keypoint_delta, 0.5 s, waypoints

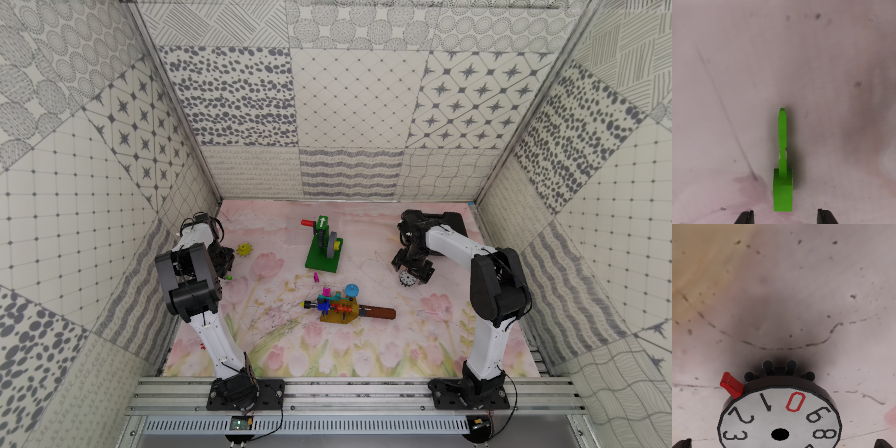R 266 834 461, 1 100 -2, 79 -2 -61, 78. L -372 847 472, 0 100 1, 24 -1 97, 32. Camera 888, 1 77 64, 100 -2 0

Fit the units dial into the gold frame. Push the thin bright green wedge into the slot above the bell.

R503521500495500505501502499 L500526499502500493503499502
